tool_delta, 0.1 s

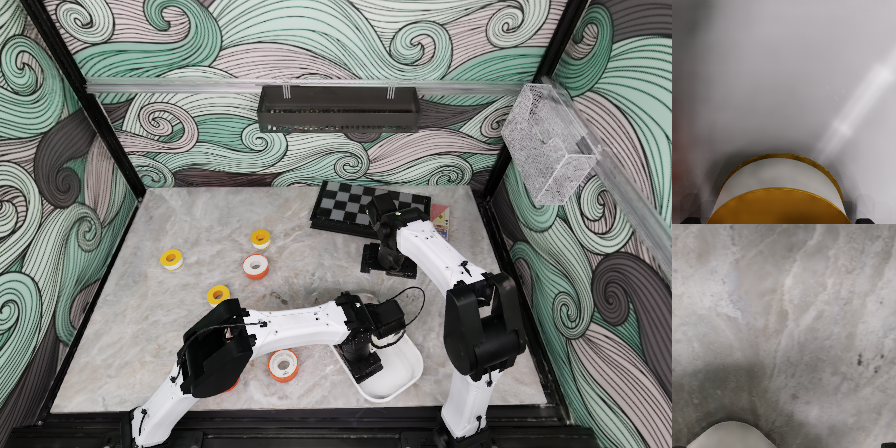R 129 770 497, 3 98 22, 99 0 -15, 80. L 55 867 310, 8 100 4, 51 0 -86, 66. Camera 888, 0 77 64, 100 -1 0

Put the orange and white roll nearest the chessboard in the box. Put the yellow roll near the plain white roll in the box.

R500500500500500500501 L501500499500500500505
